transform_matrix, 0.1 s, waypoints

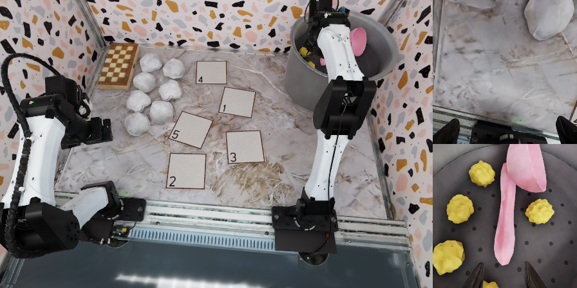R 531 -373 213, 45 -48 -76, -65 -75 9, 39. L 173 347 170, 23 6 -97, 25 -97 0, 91. Camera -169 -36 844, 45 2 -89, 5 -100 0
right matrix: 0.610 -0.654 0.447 0.531 -0.456 -0.751 -0.477 -0.373 0.648 0.087 -0.756 0.213; gripper: 0.039
left matrix: 0.940 0.246 0.235 0.173 0.238 -0.969 0.063 0.347 0.243 -0.004 -0.970 0.170; gripper: 0.091

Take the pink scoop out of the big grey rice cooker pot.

right matrix: 0.620 -0.677 0.395 0.533 -0.466 -0.724 -0.509 -0.382 0.631 0.132 -0.764 0.198; gripper: 0.038
left matrix: 0.940 0.247 0.237 0.173 0.240 -0.969 0.058 0.347 0.244 0.003 -0.970 0.170; gripper: 0.092
